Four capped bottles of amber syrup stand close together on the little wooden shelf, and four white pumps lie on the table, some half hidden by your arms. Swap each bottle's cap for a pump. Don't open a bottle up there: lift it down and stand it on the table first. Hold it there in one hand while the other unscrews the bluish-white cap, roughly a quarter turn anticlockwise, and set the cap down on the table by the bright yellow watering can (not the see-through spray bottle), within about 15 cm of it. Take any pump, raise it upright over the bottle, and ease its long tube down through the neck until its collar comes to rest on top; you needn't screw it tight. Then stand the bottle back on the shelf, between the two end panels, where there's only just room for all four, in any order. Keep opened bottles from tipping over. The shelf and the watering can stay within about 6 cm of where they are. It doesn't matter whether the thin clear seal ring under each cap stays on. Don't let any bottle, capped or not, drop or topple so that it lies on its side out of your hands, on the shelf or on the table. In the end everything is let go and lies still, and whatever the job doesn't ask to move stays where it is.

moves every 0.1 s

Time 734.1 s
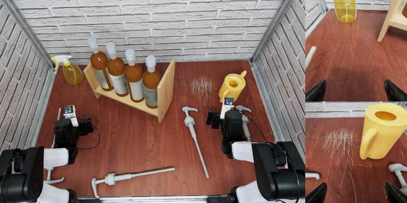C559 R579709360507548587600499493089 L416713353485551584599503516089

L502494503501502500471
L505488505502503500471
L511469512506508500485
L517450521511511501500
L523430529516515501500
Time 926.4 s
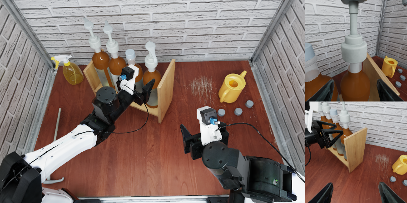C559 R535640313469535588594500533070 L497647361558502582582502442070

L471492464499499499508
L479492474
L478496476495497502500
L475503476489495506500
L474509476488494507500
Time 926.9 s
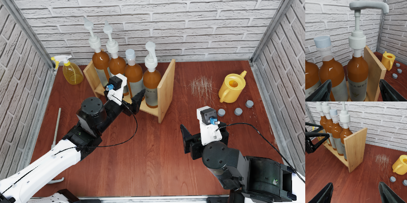C559 R535640313469535588594500533070 L488645350555507583583502445074

L470512474486493508500
L468521475484493509500
L470526477483493509500
L467528478482493508500
L464530479482492508500
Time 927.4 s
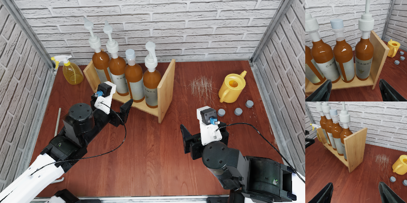C559 R535640313469535588594500533070 L477649342547526585587503451074

L463529480482492507500
L463529479483493507500
L463529479483493506500
L463529478483493506500
L465530477483494505500
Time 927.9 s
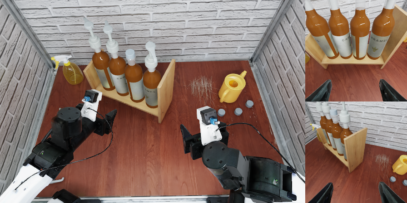C559 R535640313469535588594500533070 L461659336533546583592503462074

L466531477482495505500
L466532477482496505500
L479523481487499503500
L480522481487499503500
L478522480487499503500
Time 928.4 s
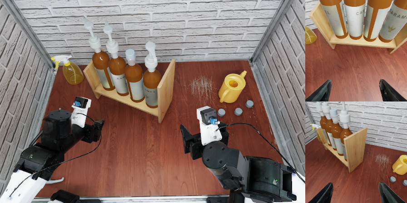C559 R535640313469535588594500533070 L448668330522562575595502470074

L470525480485497503500
L469526478484498503500
L471527476483499503500
L474526476484500503500
L475526476483500502500
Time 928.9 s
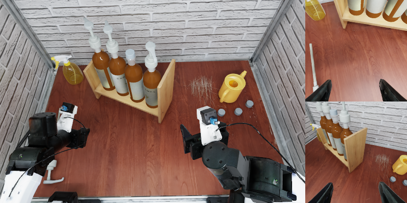C559 R535640313469535588594500533070 L433678324511576564598502480074

L474527477482499502500
L477525478483499501500
L477523478483500501500
L476521478483499501500
L478518480484499501500
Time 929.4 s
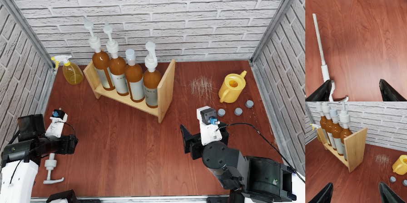C559 R535640313469535588594500533070 L419688317504589545599502488074

L477516480484499500500
L474514480485498500500
L476510483487498501500
L476510483486498501500
L475509483485498501500
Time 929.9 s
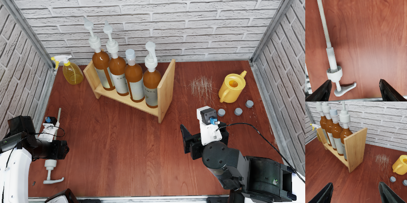C559 R535640313469535588594500533070 L408697310502597526600500495074

L475508485486497501500
L478507485487498501500
L482504487489498501500
L484502489491498501500
L486501491492498501500
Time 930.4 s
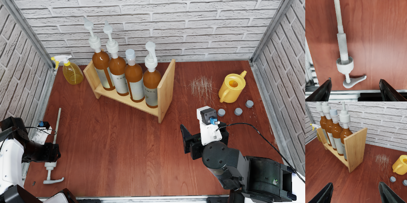C559 R535640313469535588594500533070 L399702305500599510600500501074

L489500492493499500500
L492499494495499500500
L493498494495499500500
L494498494496499500500
L494498495495499499500
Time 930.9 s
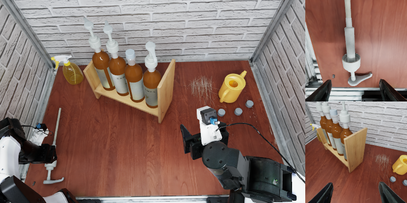C559 R535640313469535588594500533070 L395704303499600504600501503074

L494498495495498499500
L496497496496499499500
L499496496
L501494497
L502494498
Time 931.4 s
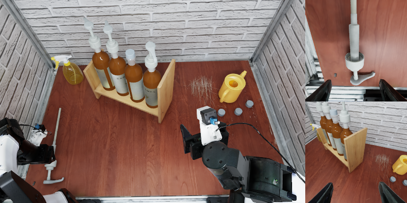C559 R535640313469535588594500533070 L393705302499600501600501504074

L502494498
L502494498
L502496498
L502498498
L502499498
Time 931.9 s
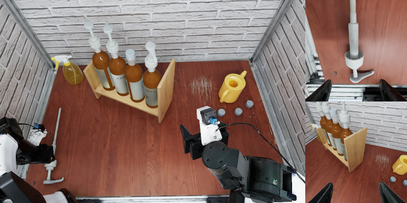C559 R535640313469535588594500533070 L394703302500600500600500504074

hold
hold
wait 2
L499506502
L498512502
L498525503
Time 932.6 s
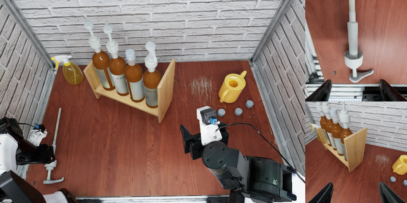C559 R535640313469535588594500533070 L394704302500600500600500504074

L498537503
L498544503
L496545505
L495537507503500502500
L495529507504500503500
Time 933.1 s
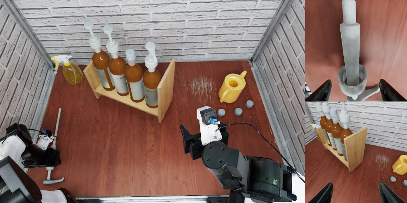C559 R535640313469535588594500533070 L394719302502600498600498504074

L495517506504500503491
L497510504503500502491
L499506502501500501495
L501506499
L502506497
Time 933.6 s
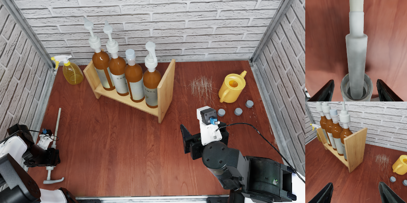C559 R535640313469535588594500533070 L392721304500600500600500504066

L502505497
L502505497500500500492
L501503498500500500492
L501502499500500500495
hold
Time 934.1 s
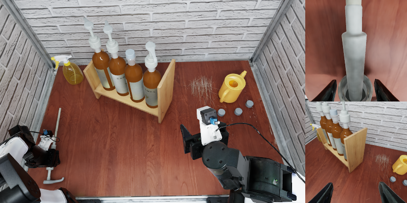C559 R535640313469535588594500533070 L393722303500600500600500504058

hold
hold
L500500499500500500460
L500500500500500500460
L500499500500500500460
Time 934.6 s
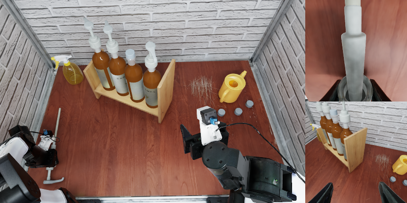C559 R535640313469535588594500533070 L393722303500600501600500504043

L500499500500500500460
L500499500500500500460
L500492500
L500485500
L503470501500503500490
L504454504501505501490
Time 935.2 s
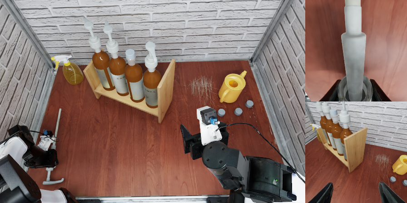C559 R535640313469535588594500533070 L393719303501600499600500503043

L514459508503513501490
L526474508502520500490
L538490504500526498490
L540497504500527498490
L541499502501527498490
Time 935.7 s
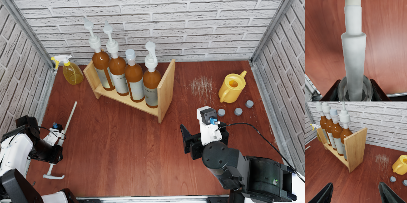C559 R535640313469535588594500533070 L403712307499600502597502476043

L542499503501527498490
L544498502501527498490
L546497502501527498490
L547497498501526498490
L547496497500525498490
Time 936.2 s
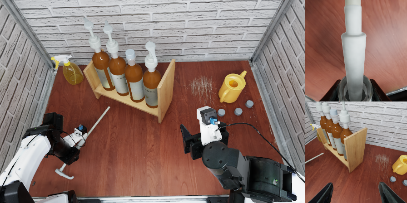C559 R535640313469535588594500533070 L420712308500600503581502442043

L534496496500517498490
L534496494499516498490
L536496493500517498490
L533496493500515499490
L535495492500515499490
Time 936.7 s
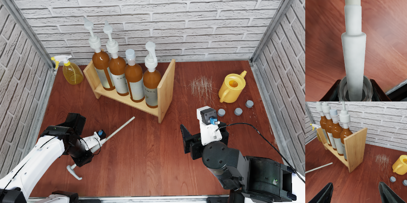C559 R535640313469535588594500533070 L434711307501600502563501422043

L537496490499515499490
L534495491499513499490
L535495491500513499490
L537494492500514499490
L535494494500513499490
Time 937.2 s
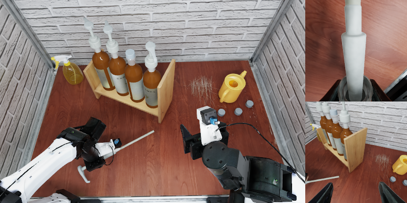C559 R535640313469535588594500533070 L448711302501600501542500409043

L537494495500514500490
L540494494501515500490
L537494495501513499490
L538494494501514499490
L540494494501514499490
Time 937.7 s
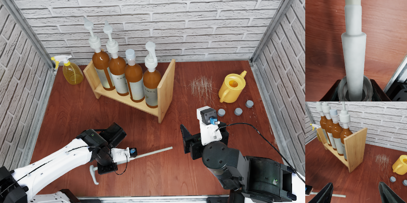C559 R535640313469535588594500533070 L462711298500600499520499402043

L539495494501514498490
L540496492502515498490
L541497491502515498490
L539496492502514498490
L541499491502515498490
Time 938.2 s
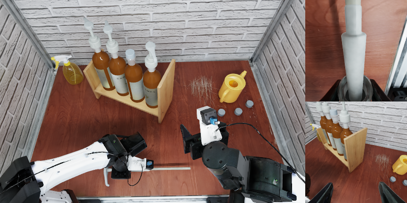C559 R535640313469535588594500533070 L476712294499600499497499400043

L538501491501514498490
L537503490501514498490
L529508493501511498490
L521510497501507497490
L516511500501505497490
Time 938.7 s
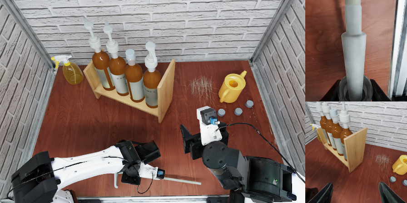C559 R535640313469535588594500533070 L485716290499600499483499401043

L513511500501504497490
L510510498501504498490
L506510497500503499490
L505510497
L504510498
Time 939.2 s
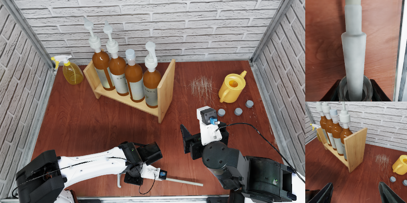C559 R535640313469535588594500533070 L487719291500600500481500402043

L503511498
L503509498
L503506498
L503504498
L503503498
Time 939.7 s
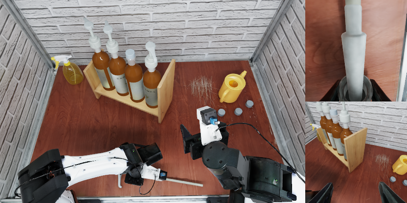C559 R535640313469535588594500533070 L488721291501600500481500402043

L502503497
L501502497
L501502497
L501502497
L501501497
hold
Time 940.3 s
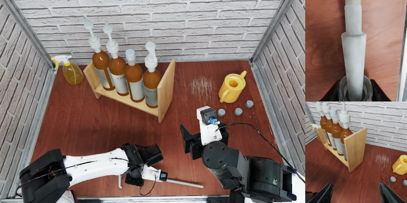C559 R535640313469535588594500533070 L488722290500600500480500402043

hold
hold
hold
L500500500500500500525
L500500500500500500525
L500500500500500500523
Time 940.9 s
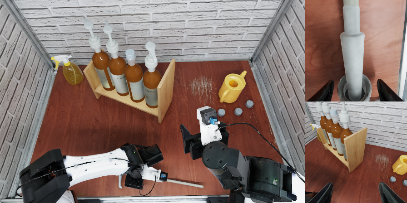C559 R535640313469535588594500533070 L488722290500600500480500402067

hold
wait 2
L500493500
L500487500
L500470500500499499492
L502454502500498497492
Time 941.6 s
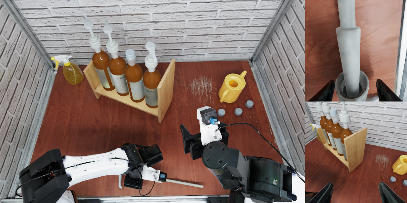C559 R535640313469535588594500533070 L487719290499600499480499402062

L505449505500493490495
L503454505499488485500
L498465507497484483500
L497471511497481482500
L497474515497481481500
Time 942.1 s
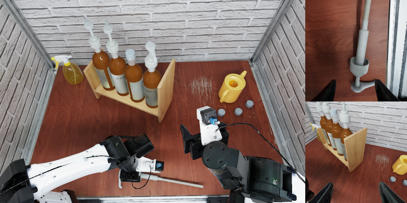C559 R535640313469535588594500533070 L487705293516599501493502400060

L499473518498481479500
L502469525500481477500
L504467528501481476500
L505465532502482476500
L505464534503482476500
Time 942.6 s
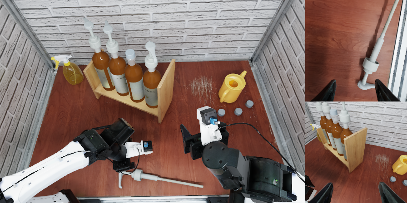C559 R535640313469535588594500533070 L485695303538592508518501402060

L504463537505483476500
L504461539506483475500
L504459540508483475500
L505457541509483475500
L505456542510483475500
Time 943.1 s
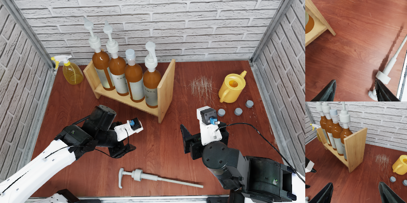C559 R535640313469535588594500533070 L483685317556579525539501408060

L504454544512483475500
L503453544513482476500
L503451545515482476500
L502450545516482476500
L500449546517481477500
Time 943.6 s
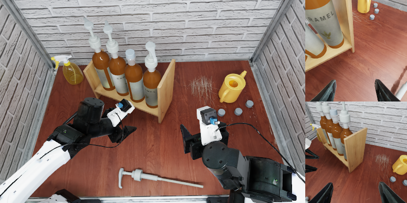C559 R535640313469535588594500533070 L483674331564562546558500419060

L498447546519481478500
L497445547521480478500
L494445548522479479500
L492445548522478480500
L490446549523477481500
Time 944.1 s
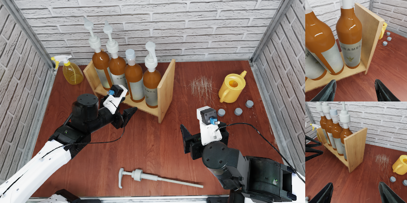C559 R535640313469535588594500533070 L483662345562539568573501432060

L489448548523477482500
L487449547524477482500
L486447545525477482500
L486449538523480484500
L487452530521483486500
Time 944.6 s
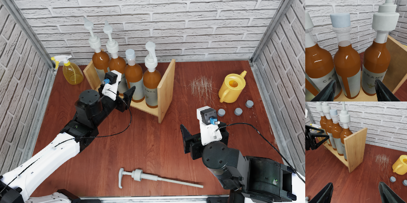C559 R535640313469535588594500533070 L480654360548517586587503451060

L490458518516488489500
L492462510513492491500
L494466506511495492500
L496470504509497493500
L496472504508497493500
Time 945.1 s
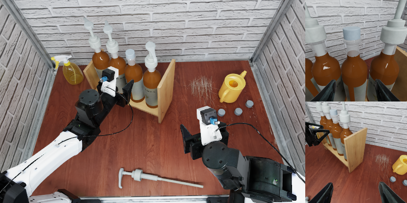C559 R535640313469535588594500533070 L478650363543509590590503457060

L496475503507497494500
L497477503506498495500
L498481502505499496500
L499487501504499497500
L499494500
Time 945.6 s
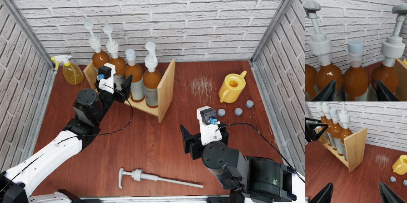C559 R535640313469535588594500533070 L478644364541501591591501459060

hold
L500502500
L500503500
L500503500
L500502500
L500503500
L500503500
L500503500
L500502500
L500502499
L501502499
L501502499
L500502500
L500502500
L500502500
L502502504
L504502509
L510502520
L514499529
